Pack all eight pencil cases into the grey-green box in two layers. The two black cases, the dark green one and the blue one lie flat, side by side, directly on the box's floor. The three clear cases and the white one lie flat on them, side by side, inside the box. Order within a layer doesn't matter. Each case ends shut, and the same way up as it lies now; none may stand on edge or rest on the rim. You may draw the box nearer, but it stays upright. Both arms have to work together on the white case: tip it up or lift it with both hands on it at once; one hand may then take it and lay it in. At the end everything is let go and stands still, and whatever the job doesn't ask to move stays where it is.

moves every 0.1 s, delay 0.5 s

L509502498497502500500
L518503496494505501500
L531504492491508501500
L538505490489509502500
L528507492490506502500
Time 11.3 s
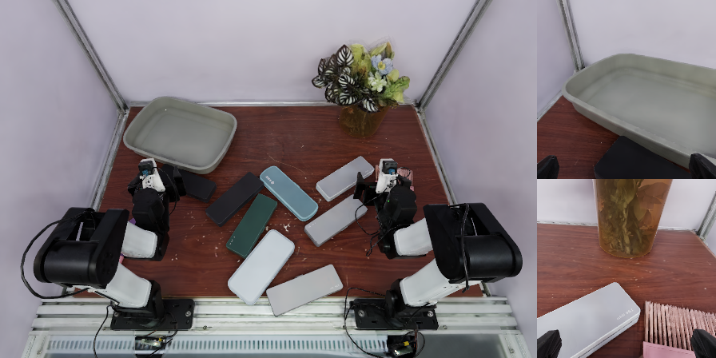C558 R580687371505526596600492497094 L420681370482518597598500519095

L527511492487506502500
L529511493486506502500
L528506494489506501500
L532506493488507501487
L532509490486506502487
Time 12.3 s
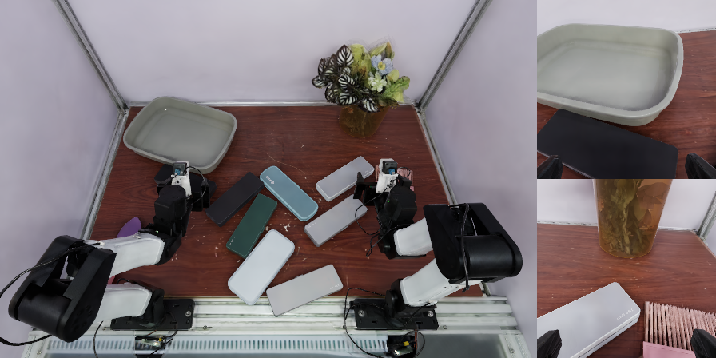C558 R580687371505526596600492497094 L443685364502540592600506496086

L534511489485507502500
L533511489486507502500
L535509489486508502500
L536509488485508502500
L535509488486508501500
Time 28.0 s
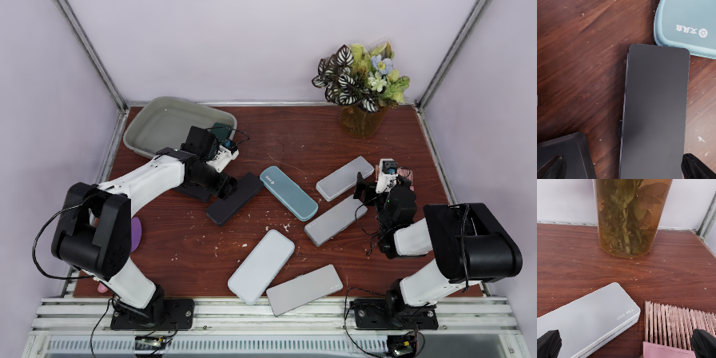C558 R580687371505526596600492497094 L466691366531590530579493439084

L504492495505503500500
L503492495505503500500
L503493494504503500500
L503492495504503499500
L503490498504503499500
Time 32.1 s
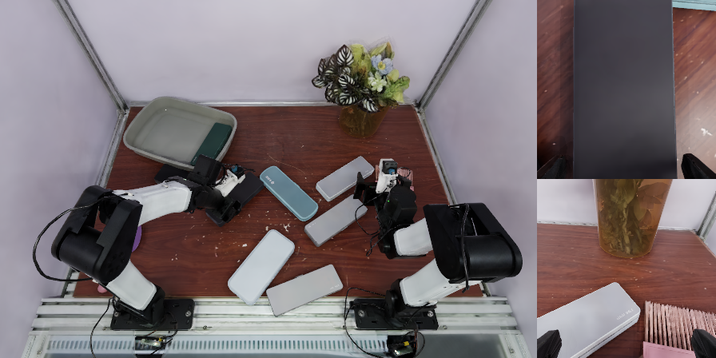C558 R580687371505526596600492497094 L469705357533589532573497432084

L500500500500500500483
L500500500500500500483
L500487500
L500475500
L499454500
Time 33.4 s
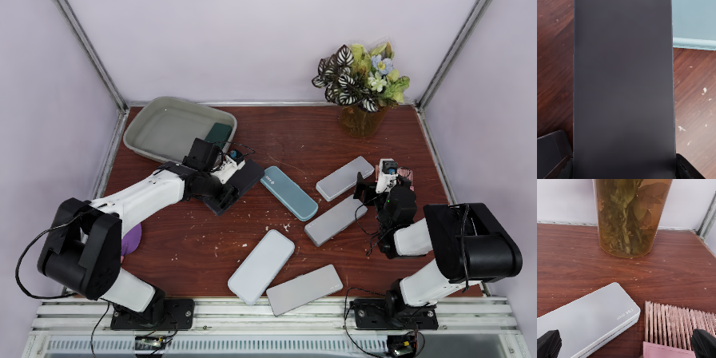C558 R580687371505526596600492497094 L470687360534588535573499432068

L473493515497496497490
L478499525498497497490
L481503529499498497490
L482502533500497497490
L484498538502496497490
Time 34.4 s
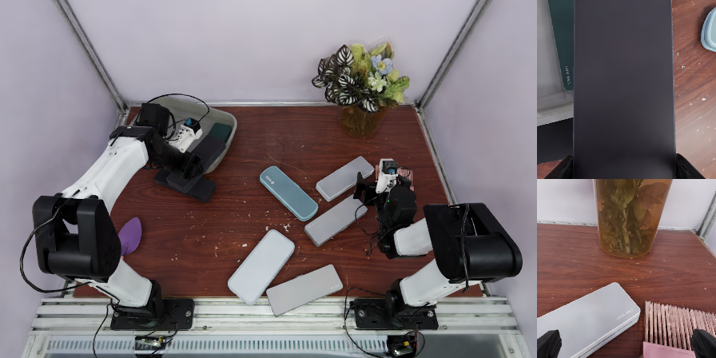C558 R580687371505526596600492497094 L444676371528590533586492449068

L486497542502495497490
L485496541502495496490
L485498538500494496490
L486499532499495496490
L489499527499495496490
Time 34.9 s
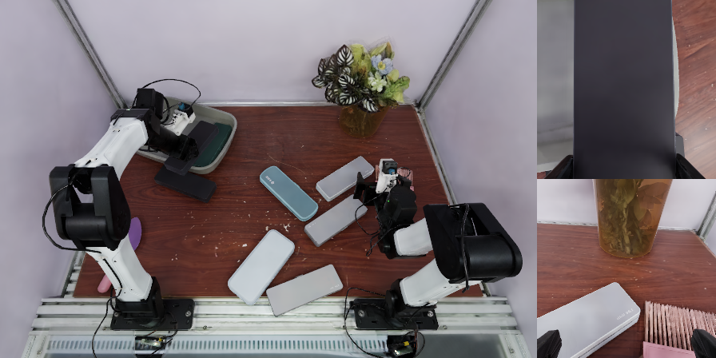C558 R580687371505526596600492497094 L438679389528589535589490455068

L491499521498496497490
L494498511498497497490
L495500508498498497490
L495503504498498497490
L494504506499498497490
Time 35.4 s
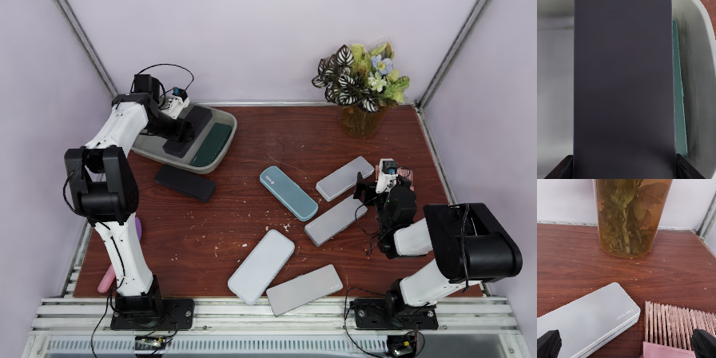C558 R580687371505526596600492497094 L433681406527588539591490460068

L494504506499498498490
L495502507500498498490
L496500509501498498490
L495500509501498498490
L495499509502498498490
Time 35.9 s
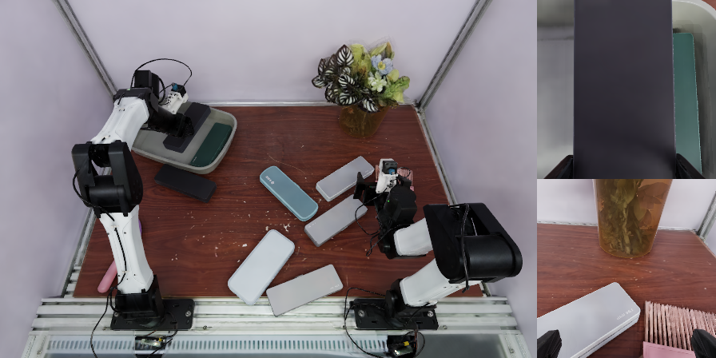C558 R580687371505526596600492497094 L431683411527588538592488463068

L495497508502498498490
L496494506502498498490
L496494506502499498490
L496494505502499498490
L496494505
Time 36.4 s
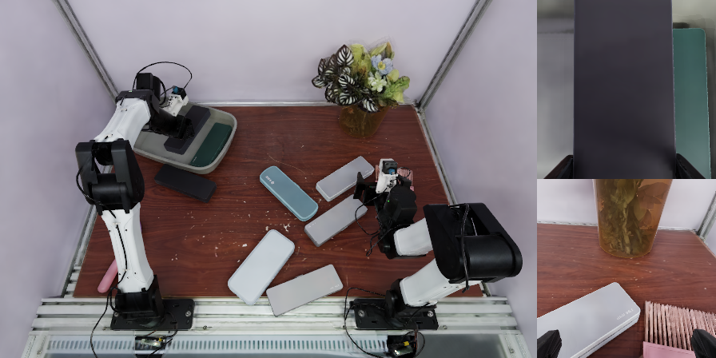C558 R580687371505526596600492497094 L430687412527589537592487464068

L497495504
L499496503
L501498502
hold
hold
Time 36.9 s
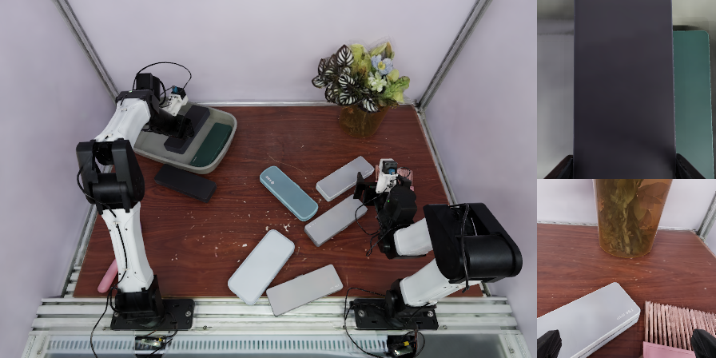C558 R580687371505526596600492497094 L430687413527589537593487465068

hold
hold
hold
L500513499
L500524498
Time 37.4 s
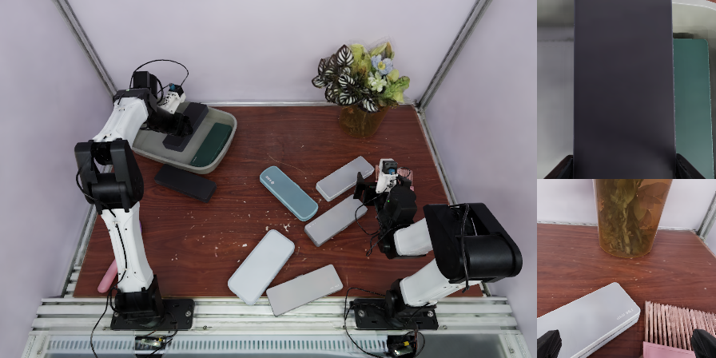C558 R580687371505526596600492497094 L429686414528588539593486465068

L500526497
L500529496
L500523499
L500521500
L500521499499499500490
L499519498
L500518497
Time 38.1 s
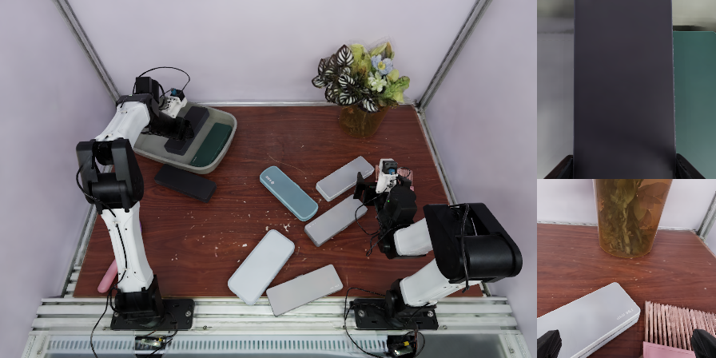C558 R580687371505526596600492497094 L429691414528588539593486465068

L500517496
L500517496
L500517496
L500516496
L500512495
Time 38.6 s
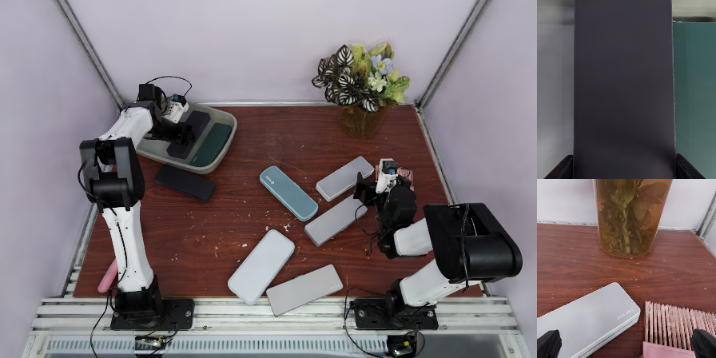C558 R580687371505526596600492497094 L429697414528588539593486465068

L500510495
L500508495
L500508495
L500508495
L500507495
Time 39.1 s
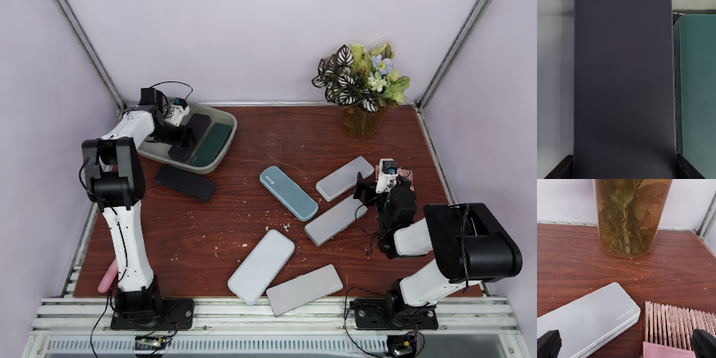C558 R580687371505526596600492497094 L429700415528588539593486466068

L500504497
hold
hold
hold
L504500498
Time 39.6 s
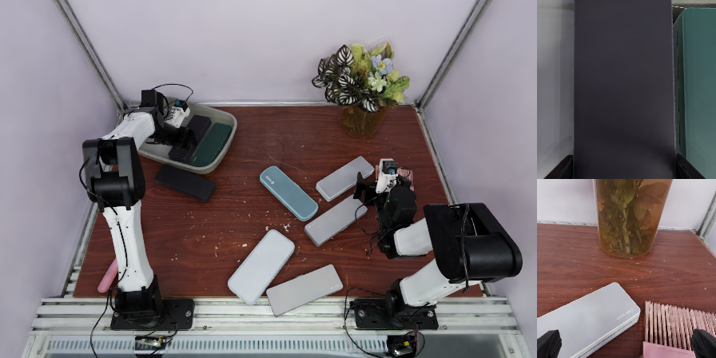C558 R580687371505526596600492497094 L429701414528588539593486466068

L508500497
L511499495
L513496496
L512496495
L510496495
L504495496
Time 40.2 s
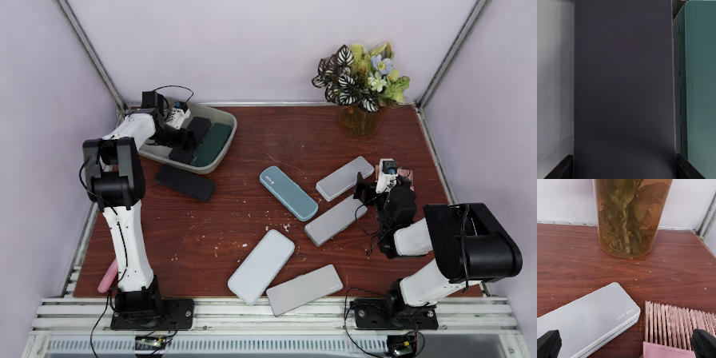C558 R580687371505526596600492497094 L429702413528588538593485466068

L498495497
L498495497499501499514
L499495497499501499510
L500495497499501499508
L500495497
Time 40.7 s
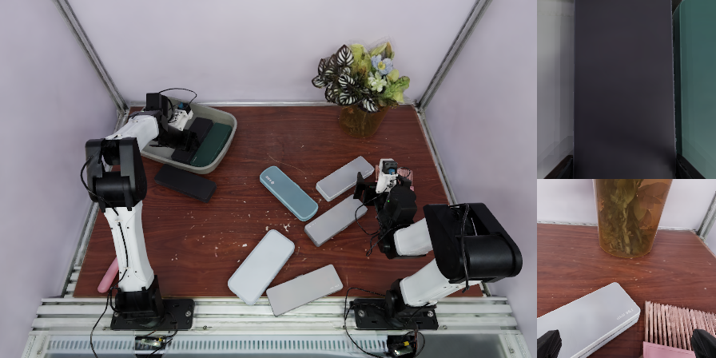C558 R580687371505526596600492497094 L431703413527588539593487466068

L500495497
L500495497
L501482497
L501469498
L515456495503494500500
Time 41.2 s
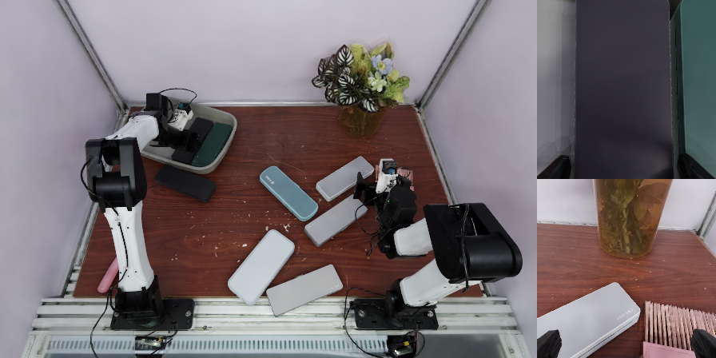C558 R580687371505526596600492497094 L431703413527588539593486466078

L528445491507488501500
L541443485509481503517
L549448485511478504517
L541459490511476504510
L528467493510474504500
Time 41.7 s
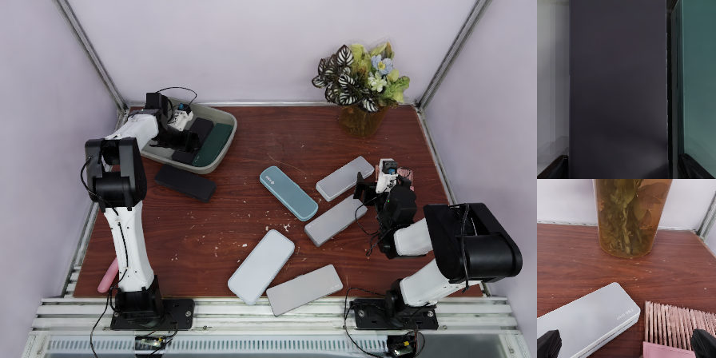C558 R580687371505526596600492497094 L431702411528589536593484467078

L518472497509474504500
L515471497510474504500
L518469495510475504500
L520470492510476503500
L523473490510475504500
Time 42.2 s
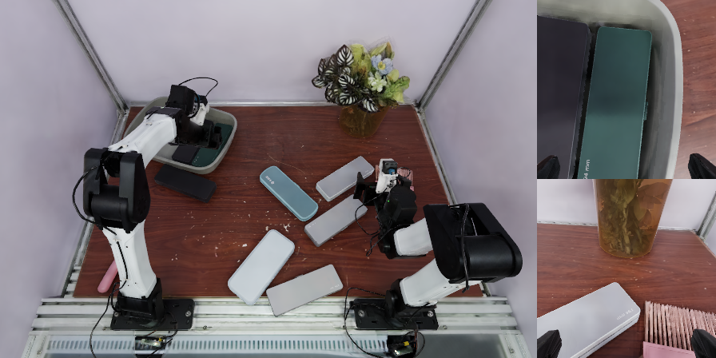C558 R580687371505526596600492497094 L452685402521587545597487479094

L523475489511473504500
L519476492511475504500
L520481493511475504500
L519489493510474505500
L518498493509475506500
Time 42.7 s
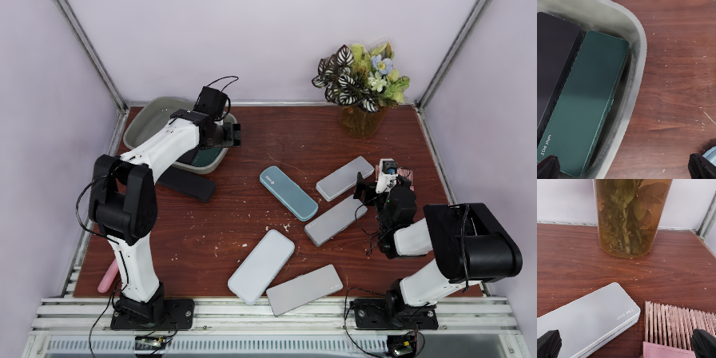C558 R580687371505526596600492497094 L465679397507585553600490501094

L518513491507476508500
L517521489506476508500
L515521491507477508500
L515522491507478508500
L514522491508478508500
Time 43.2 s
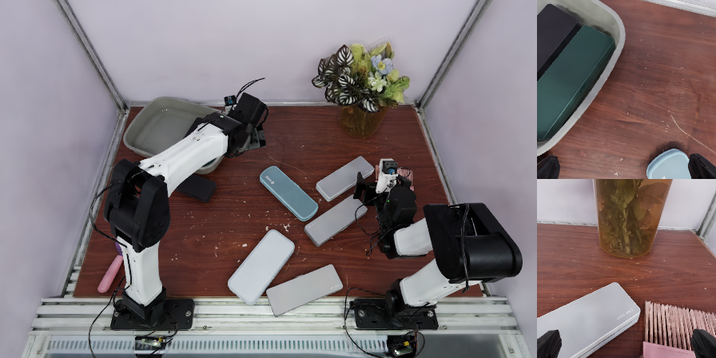C558 R580687371505526596600492497094 L478673392495580559597491520094

L513522492508479508500
L509521491507481509500
L505518492507484509500
L501513493506486509500
L498510495506489509500
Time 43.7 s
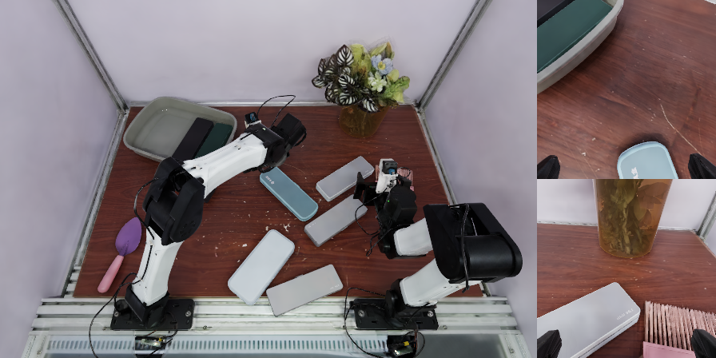C558 R580687371505526596600492497094 L493682385478578558590494542094

L497507496505491509500
L495506497505493509500
L496506498504494509500
L496506498504495509500
L497505498504495509500
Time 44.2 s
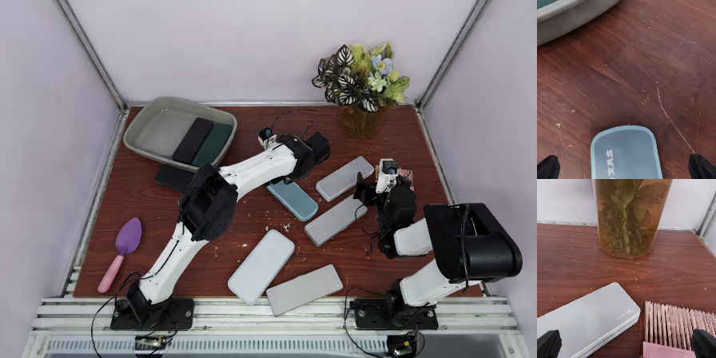C558 R580687371505526596600492497094 L502691382466575556582494557094

L496506497504496509500
L495505498504497509500
L493503498503498509500
L492501500503499509500
L492499502503499508500
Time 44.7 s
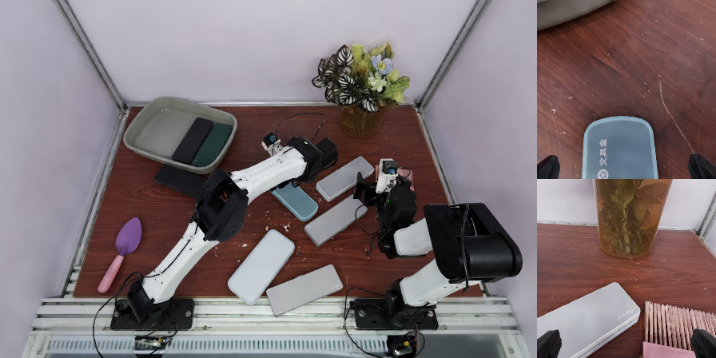C558 R580687371505526596600492497094 L505694381461574554577494564094

L492499502503500508500
L492500502504500508500
L492501502503500508500
L493502501503500508500
L495502500502500506500
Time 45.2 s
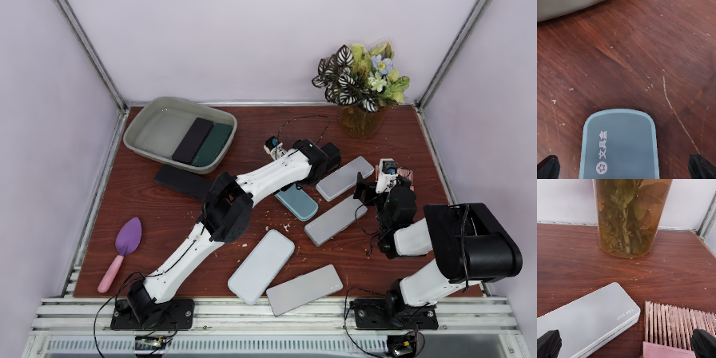C558 R580687371505526596600492497094 L506696379459574553575495566094

L497500501502500503500
L500495502
L500495502
L500496501
L501497501
